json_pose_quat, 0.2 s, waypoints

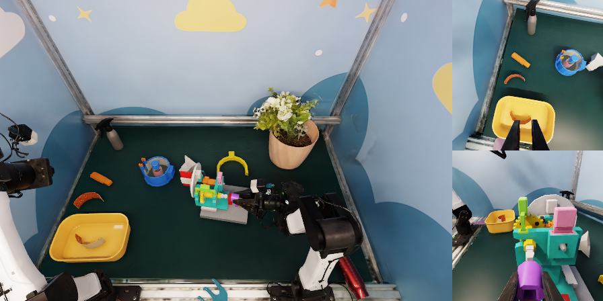R 281 -105 149, 15 99 -1, 99 -15 -4, 26. L 239 406 370, 63 12 -77, 20 -98 0, 14. Camera -117 -63 898, 63 0 -77, 0 -100 0
{"right": {"position": [0.281, -0.105, 0.149], "rotation": [0.467, -0.548, -0.453, -0.525], "gripper": 0.026}, "left": {"position": [0.239, 0.406, 0.370], "rotation": [0.032, -0.936, -0.093, -0.337], "gripper": 0.014}}

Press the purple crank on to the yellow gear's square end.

{"right": {"position": [0.281, -0.104, 0.153], "rotation": [0.465, -0.542, -0.456, -0.530], "gripper": 0.000}, "left": {"rotation": [0.032, -0.936, -0.092, -0.337]}}
